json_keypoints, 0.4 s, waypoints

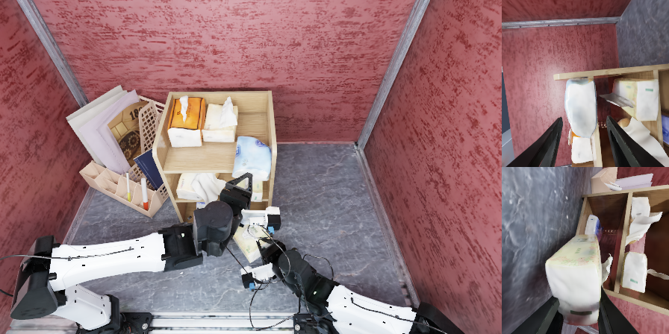R 207 -114 111, 75 55 -36, 29 22 93, 40. L 265 -74 343, 92 -38 -11, -9 9 -99, 61. Camera -139 -87 905, 64 1 -77, 1 -100 0
{"right": {"points": [116.9, -180.2, 154.5, 198.3, -120.2, 83.2, 215.6, -107.2, 139.3]}, "left": {"points": [155.3, -27.6, 356.4, 261.8, -70.1, 302.9, 268.7, -77.1, 383.0]}}

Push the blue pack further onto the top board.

{"right": {"points": [116.2, -180.0, 153.5, 199.4, -119.4, 86.1, 214.5, -108.1, 136.4]}, "left": {"points": [197.7, -33.5, 362.9, 305.9, -76.9, 321.9, 310.8, -79.9, 380.5]}}
